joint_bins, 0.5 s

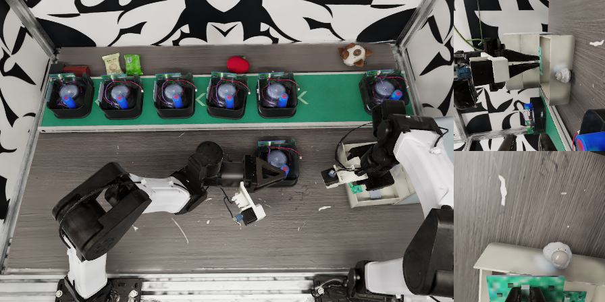R joints -6 88 62 -66 -6 -111, 249 -319 94, -3 10 -99, 97 24 -1, 5. L joints -46 116 50 56 44 97, 250 -127 131, -1 -99 -13, 2 13 -99, 17. Camera -17 -20 881, 41 2 -91, -1 -100 -2

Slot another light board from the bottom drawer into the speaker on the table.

173 120 140 113 118 138 3 129 128 128 126 128 129 52
